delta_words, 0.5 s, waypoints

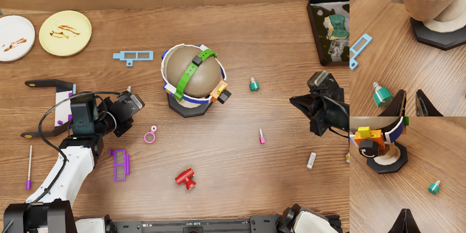R 275 671 268, -61 57 55, 68 2 74, 0. L -145 789 306, 48 59 64, 61 30 -73, 11. Camera 888, -3 94 33, 100 3 0

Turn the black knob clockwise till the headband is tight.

R right 1 tipright 1 L right 40 up 18 away 7 tipaway 18 cw 19 tipleft 4 close 11
